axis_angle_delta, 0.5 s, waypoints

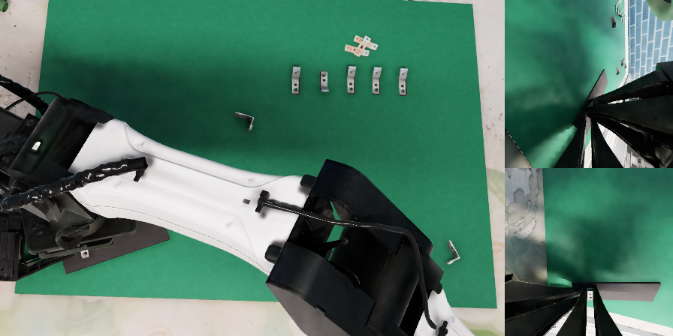R 211 110 23, -3 8 -100, 21 -97 -8, 7. L 197 132 19, 8 -85 -52, -18 -53 83, 6. Camera 1 -3 854, 32 -8 -94, -4 -100 7

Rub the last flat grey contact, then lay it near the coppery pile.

right position: 1.6 -5.3 -0.3; rotation: -0.27 0.46 -0.85 2.0; gripper: 0.0
left position: -1.2 1.0 -2.1; rotation: 0.79 0.57 0.22 6.7; gripper: 0.7
